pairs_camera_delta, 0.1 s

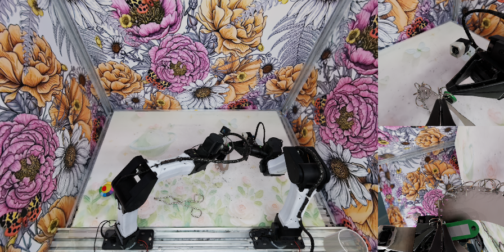R 203 88 886, -95 -25 20, -8 79 60, 1. L 163 88 869, 57 -21 79, 76 49 -42, 2. Camera 886, 0 -65 -76

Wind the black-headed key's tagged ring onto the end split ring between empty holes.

R: position x=+7 y=-8 z=+9 rotation rx=+1.0 ry=+1.4 rz=+0.9 grip=-1 | L: position x=+4 y=+2 z=+13 rotation rx=-2.1 ry=-2.2 rz=+1.1 grip=-2
